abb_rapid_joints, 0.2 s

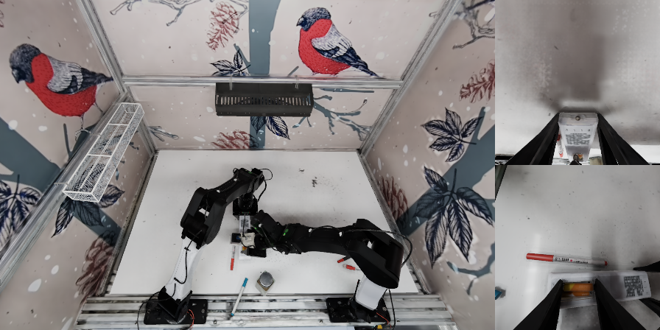R joints 57 104 55 -3 -12 -32, 207 80 39, 13 62 -77, 99 -1 16, 42. L joints -32 130 103 -68 4 -32, 339 78 15, -14 2 -99, 0 -100 -2, 49. Camera -99 85 884, 64 -2 -76, -1 -100 2
T_ROB_R: MoveAbsJ [56.5,104.0,55.4,-3.5,-12.4,-31.9], vmax, fine, tool0;
T_ROB_R: g_MoveTo 41.9;
T_ROB_L: MoveAbsJ [-31.6,129.9,102.6,-68.4,3.9,-32.4], vmax, fine, tool0;
T_ROB_L: g_MoveTo 48.8;

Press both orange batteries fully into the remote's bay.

T_ROB_R: MoveAbsJ [56.5,104.1,55.5,-3.5,-13.1,-32.3], vmax, fine, tool0;
T_ROB_R: g_MoveTo 35.0;
T_ROB_L: MoveAbsJ [-32.0,130.4,102.3,-64.6,4.1,-32.4], vmax, fine, tool0;
T_ROB_L: g_MoveTo 5.8;
